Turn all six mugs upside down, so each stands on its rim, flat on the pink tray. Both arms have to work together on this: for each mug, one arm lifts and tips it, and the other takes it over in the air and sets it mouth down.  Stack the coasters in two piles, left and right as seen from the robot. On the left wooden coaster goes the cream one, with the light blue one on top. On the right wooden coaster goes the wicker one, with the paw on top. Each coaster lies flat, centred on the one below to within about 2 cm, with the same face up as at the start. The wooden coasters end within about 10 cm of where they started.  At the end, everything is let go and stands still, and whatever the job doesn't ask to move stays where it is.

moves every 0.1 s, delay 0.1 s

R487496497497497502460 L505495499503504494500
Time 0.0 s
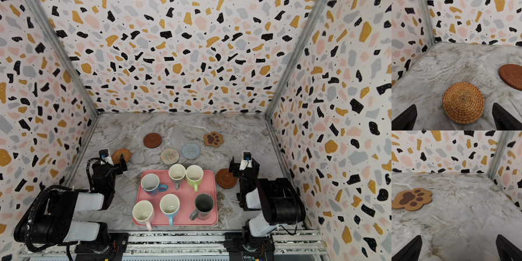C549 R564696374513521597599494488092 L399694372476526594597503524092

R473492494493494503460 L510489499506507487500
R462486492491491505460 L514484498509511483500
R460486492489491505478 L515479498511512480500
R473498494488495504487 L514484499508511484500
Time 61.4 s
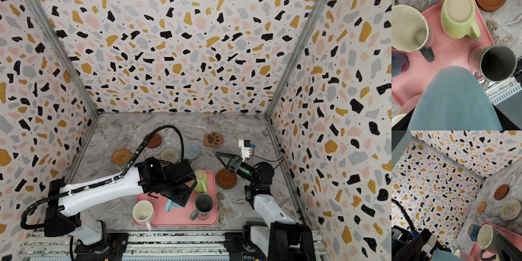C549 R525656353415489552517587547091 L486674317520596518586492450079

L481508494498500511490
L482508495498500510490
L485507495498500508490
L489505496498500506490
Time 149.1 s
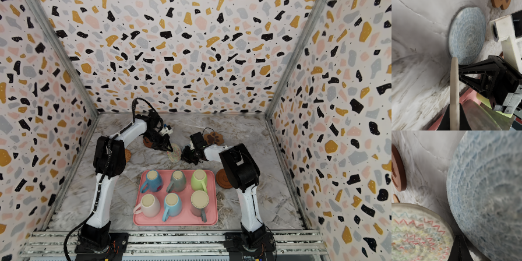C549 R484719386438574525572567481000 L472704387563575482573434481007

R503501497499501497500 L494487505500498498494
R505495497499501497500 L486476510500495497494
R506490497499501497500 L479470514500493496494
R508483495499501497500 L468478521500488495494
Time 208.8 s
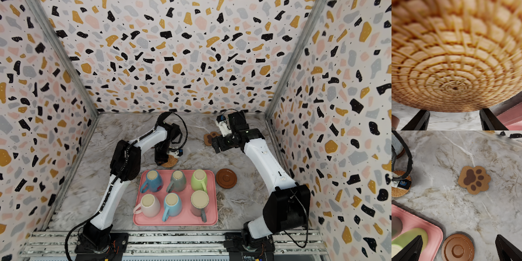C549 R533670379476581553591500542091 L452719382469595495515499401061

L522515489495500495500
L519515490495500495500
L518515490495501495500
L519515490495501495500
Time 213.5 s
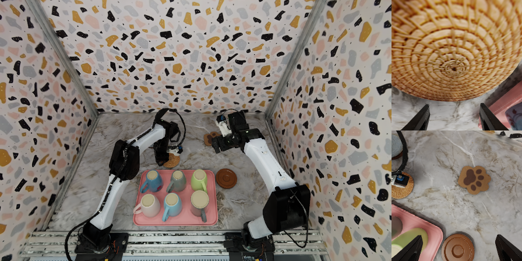C549 R533670379476581553591500542091 L453717380478597486530494405051

L496468508511473488460
L496469509510473488478
L495471509509473488491
L495472510509472488500
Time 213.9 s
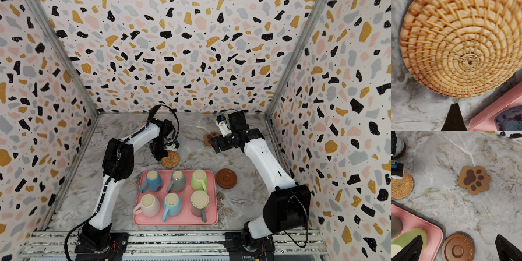C549 R533670379476581553591500542091 L453716380491599486552492415000

R487508501496501502464 L495472509508475489500
R475516502491503504464 L496471510508477490500
R464522504488505506480 L497470510508480491500
R468513503491504506500 L496471509508485493500
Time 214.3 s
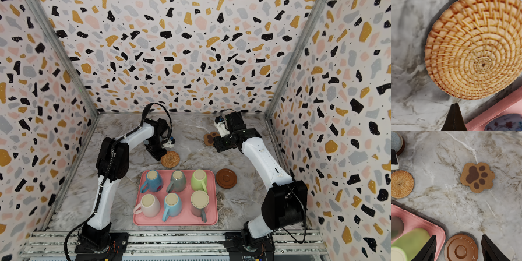C549 R530674380475584548591504541056 L453716380504599486568487428000

R469508503492506506500 L495471508508485493500
R468506503491507507500 L494470509507484493500
R462511504488508507500 L494470509507483492500
R468511500489506505500 L494470510507486494500
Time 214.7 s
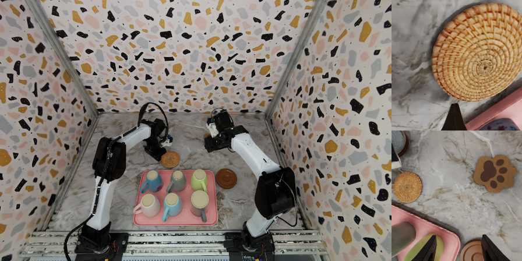C549 R520680382473587541592512536056 L454716380512598487576483438000

R468513498488506504500 L494471509507485494500
R467513498487507504500 L494471509507485493500
R461515499486508504500 L494472508506483492500
R469512496488506503500 L493471509507486494500
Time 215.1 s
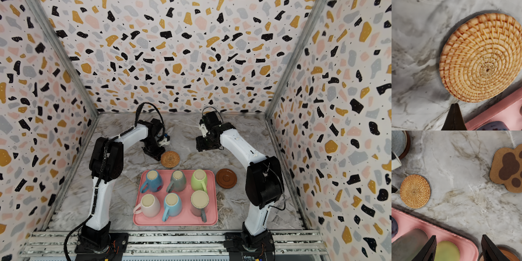C549 R508687384471590532594520529056 L453716380519597487583477449000

R470514494487507503500 L494471510507486493500
R469513496487508502500 L495471510506485493500
R462516498485508502500 L495471509506483492500
R470514495487506501500 L494471510506486493500
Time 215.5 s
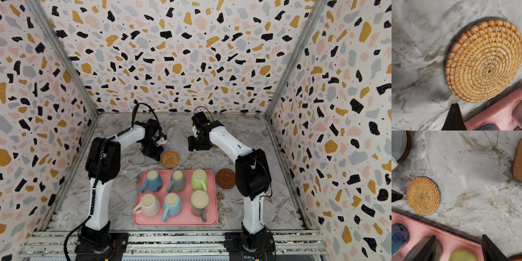C549 R500692385471593525595524522056 L453716380525596489587472458000

R470516491486506500500 L494471510506486493500
R470515491485507499500 L495471511506485492500
R463517495485508499500 L494471510505484491500
R472515492487507498500 L494471509506487493500
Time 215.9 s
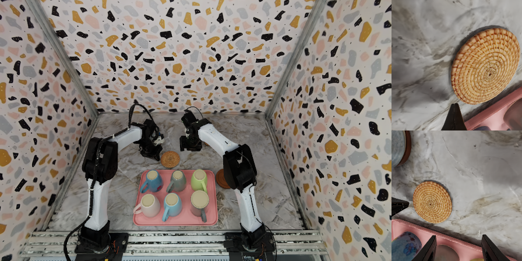C549 R489698387471594516595527514056 L453716380532594490589466470000

R478518487487506497500 L495471511506487493500
R485518486488506497500 L496471510506488494500
R484516490489505497500 L496471510506488494500
R486517491490505497500 L494471510506489494500
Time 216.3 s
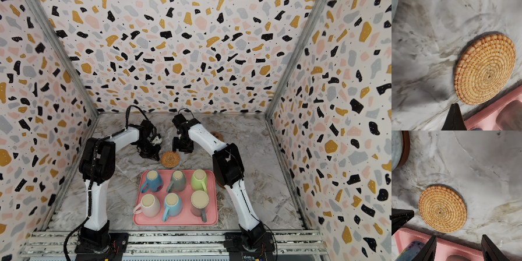C549 R481705387473596509596527506056 L453716381538592492590461480000

R487514490491504497500 L494471510506490495500
R490511487492503497500 L494471510507491496500
R493506488493502498500 L494472509507493497500
R496502489495501498500 L494475509506492496500
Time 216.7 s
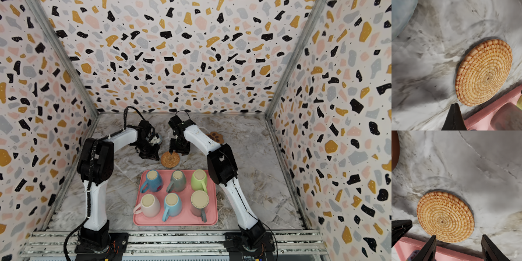C549 R477710387475597505597525501056 L453716381542590494589457487000

R499500490496501498500 L494478510506490495500
R499500491496500498500 L493481510505489494500
R499500491496500498500 L493481510505488493500
R499500491497500498500 L495479512506489493500
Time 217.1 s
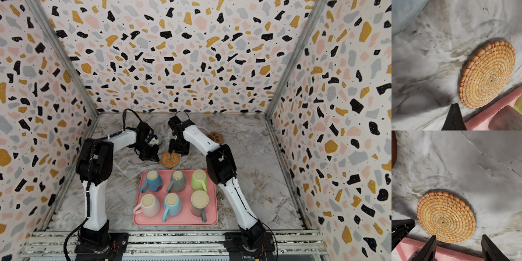C549 R477710387475597504597525500056 L453718380546589495589454494000

R500500491497500499500 L495476513507491495500
R500501493 L496473513508494497500
R501501496 L496472512509496498500
R502500498 L495472510508497499500
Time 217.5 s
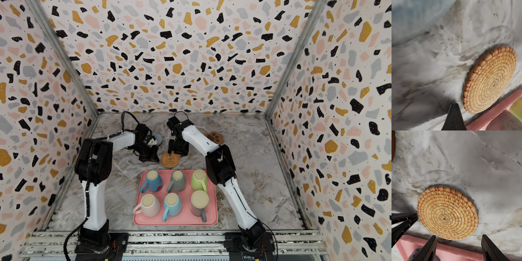C549 R476710385476597502597524499056 L453719381549587497587451500000

L495473509508497499500
L495472510508497499500
L495475509507497499500
L496482507505498500500
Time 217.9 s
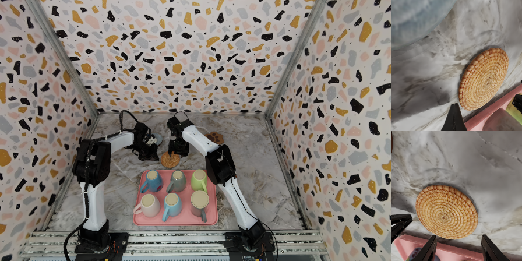C549 R476710385476597501597524499056 L453715382550586501586450499000

L497492503
R500498501
R499498501
R499497501
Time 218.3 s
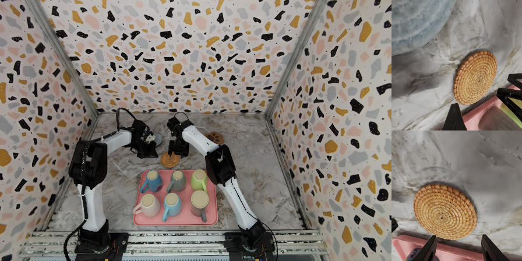C549 R477711384476597500597524499056 L452712383551586504586449499000

R499496502
R499496502
R499496502
R498497502
R499497501 L499501500
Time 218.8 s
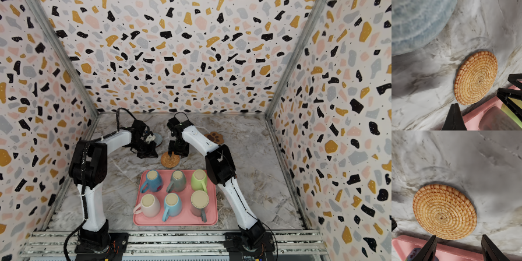C549 R477711384476597500597524499056 L452712383551586504586449499000

R499497501 L499500500
R499497501
R500497501
R500497501
R500497500
R499497500
R499497500
R500497501
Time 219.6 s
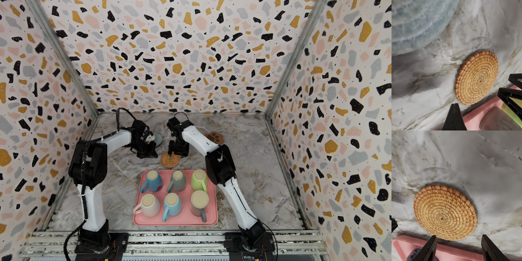C549 R477711385476597501597524499056 L452712383550586504586450499000

R500498501
R500498501
R499498500
R499498500
R500498500
R500498501
R500498501
R500498500
R501506500 L502508500
R502513500 L502515499
R502517499 L502517499
R502521498 L502522497
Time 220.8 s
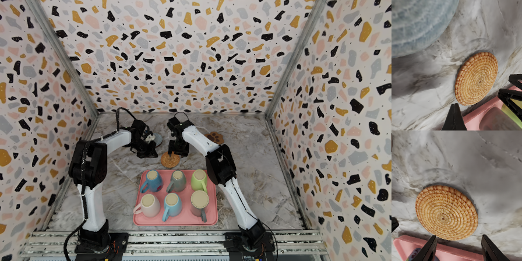C549 R477711385475597502597525499056 L452712384550586505586450499000

R501520499 L501524495
R501518499 L501526495
R501514499 L501524495
R501513499 L501525495497500500500
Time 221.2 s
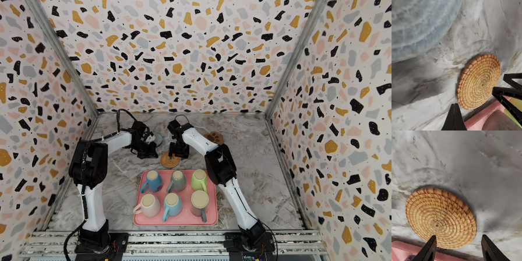C549 R477715384476597501597524499056 L452714384551586507586449498000

R501512499 L501525495497500501500
R501513499 L501526494497500501500
R502513498 L501525494497500501500
R502511498 L501523493497500501500
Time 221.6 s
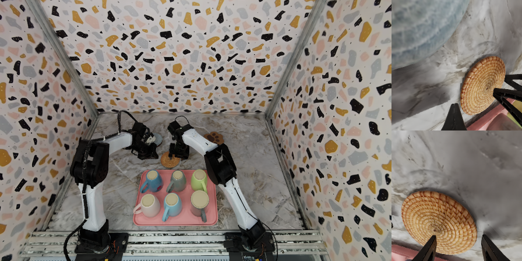C549 R477717385475597502597525499056 L452717385551586507586449498000

R502510498 L501520494497500500500
R502509498 L501518494497500500500
R502509498 L501517493496500500500
R502509498 L501518493496500501500
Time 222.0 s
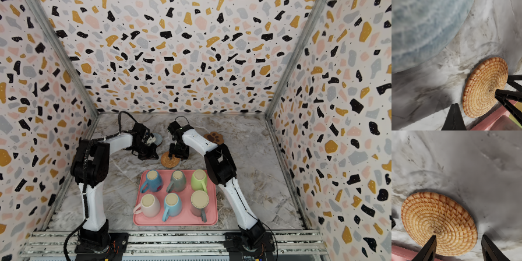C549 R477717385475597502597525499056 L452717385551586507586449498000

R502509498 L501518492496500501500
R502509498 L501515493496500500500
R502508498 L501511494
R502508498 L500510494
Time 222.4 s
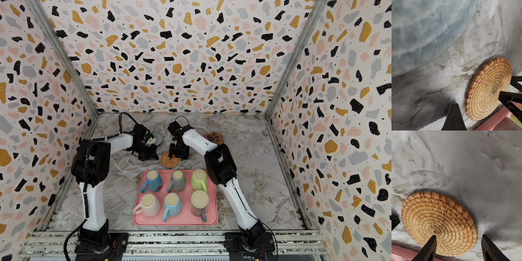C549 R477717385475597502597525500056 L452719385551586507586449498000

R502508498 L500510494497500501500
R502508498 L498510495497500502500
R502508498 L498510495497500502500
R502508498 L498510495497500502500
R502508498 L498510495497500502500
R502507498 L498510495497500502500
R502508498 L498510495497500502500
R502508498 L498510495498500502500
R502508498 L498510495497500502500
R501502499498503498500 L498510495497500502500
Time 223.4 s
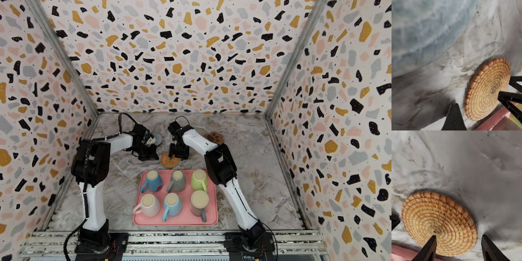C549 R477717385475597503597525500056 L452719385553585507585447499000

R500496499498506499500 L498510495497500503500
R495503497497505497500 L498510495497500503500
R491509495496504496500 L498510495498500503500
R492509497497503496500 L498510495498501503500
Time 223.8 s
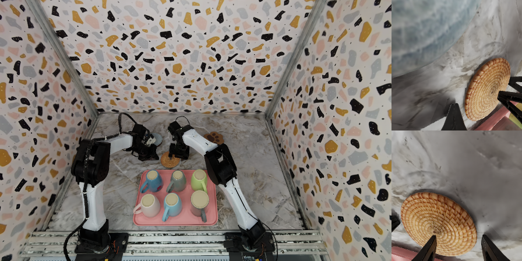C549 R476717385475597502597525496056 L452719385553585507585447499000

R489510495497502496500 L498510495497501503500
R488511494497501496500 L498510495497501503500
R483504498499501499500 L498510495498501503500
R479498502501501501500 L498510495498501503500
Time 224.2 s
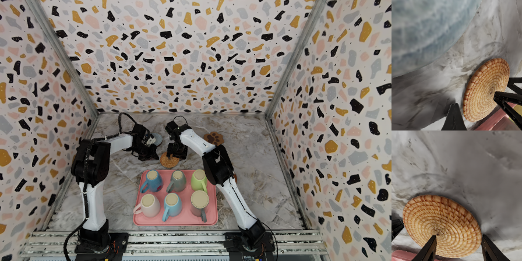C549 R474717385477597502597523494056 L452719385553585507585447499000

R483498501 L498510495497501503500
R487498501 L498510495497501503500
R487498501 L498510495498501503500
R487498501 L498510495498501503500
